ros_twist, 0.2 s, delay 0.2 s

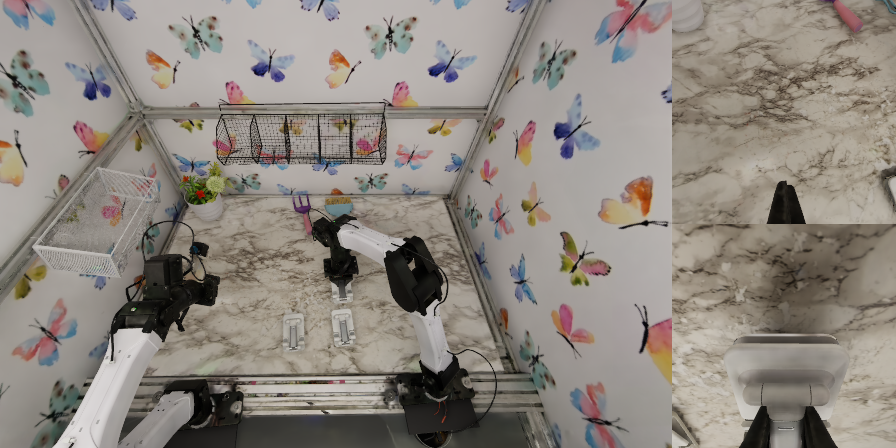R 305 -84 63, -12 -2 -99, 1 -100 2, 21. L 268 267 199, 69 -18 -70, -26 -97 0, 0. Camera -127 -23 875, 64 -6 -77, -9 -100 0

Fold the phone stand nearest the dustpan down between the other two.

right_twist: {linear: {x: -0.104, y: 0.066, z: 0.002}, angular: {x: 0.02, y: -0.02, z: -0.04}}
right_gripper: {position: 0.009}
left_twist: {linear: {x: 0.000, y: 0.000, z: 0.000}, angular: {x: 0.00, y: 0.00, z: 0.00}}
left_gripper: {position: 0.000}
